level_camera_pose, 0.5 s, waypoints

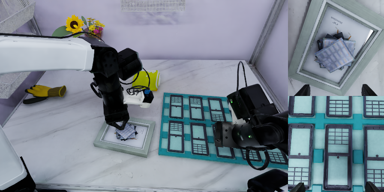R 251 473 318, 5 85 52, 99 1 -11, 71. L -89 455 382, 7 100 4, 21 2 -98, 62. Camera 558, -2 68 73, 100 2 0
R563618330505585552599501489071 L478614345507600504521502402062

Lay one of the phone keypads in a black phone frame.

R563628327507583555599501486070 L479616347506600501490502400062
